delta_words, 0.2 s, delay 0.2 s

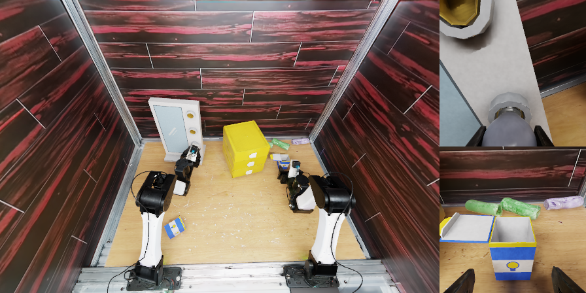R 376 815 562, 3 17 98, 100 1 -3, 68. L -137 749 635, 15 0 99, 94 31 -14, 42. Camera 882, 1 75 66, 100 -1 0

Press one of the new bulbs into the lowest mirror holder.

R right 0 open 1 L left 2 down 1 away 1 tipaway 8 ccw 1 tipleft 54 close 7
